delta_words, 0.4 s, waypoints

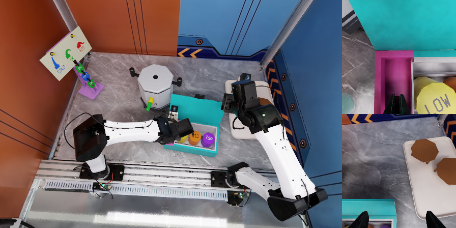R 269 636 396, 12 71 70, 98 0 -18, 68. L 20 824 350, 10 85 52, 98 0 -18, 7. Camera 913, 2 89 46, 100 -2 0

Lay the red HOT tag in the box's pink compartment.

R down 1 tipaway 0 open 1 L right 1 down 5 tipnear 1 tipleft 1 open 15
